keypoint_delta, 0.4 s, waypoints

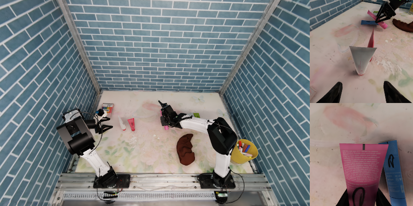R 98 822 534, -19 79 58, 96 2 29, 36. L -273 750 452, 81 46 37, 44 -4 -90, 63. Camera 893, 2 77 64, 100 -3 0

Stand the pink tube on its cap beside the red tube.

R444489457473429552459433555 L499500501499500502503500494
